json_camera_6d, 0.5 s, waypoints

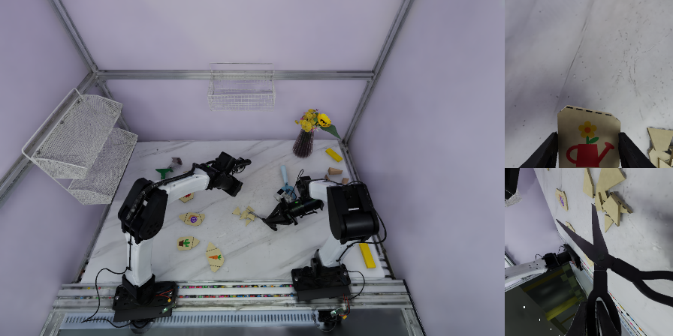R 68 198 878, -87 45 22, 49 66 58, 8. L -79 77 997, 27 23 94, 79 50 -35, 55. Camera 904, 0 -62 -79
{"right": {"position": [0.068, 0.198, 0.878], "rotation": [-0.113, -0.607, 0.786, 0.488, 0.656, 0.576], "gripper": 0.008}, "left": {"position": [-0.079, 0.077, 0.997], "rotation": [0.545, -0.837, 0.043, 0.793, 0.498, -0.351], "gripper": 0.055}}

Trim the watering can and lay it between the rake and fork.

{"right": {"position": [0.069, 0.202, 0.877], "rotation": [-0.110, -0.598, 0.794, 0.494, 0.660, 0.566], "gripper": 0.000}, "left": {"position": [-0.190, 0.019, 1.052], "rotation": [0.092, -0.958, 0.273, 0.996, 0.082, -0.046], "gripper": 0.049}}
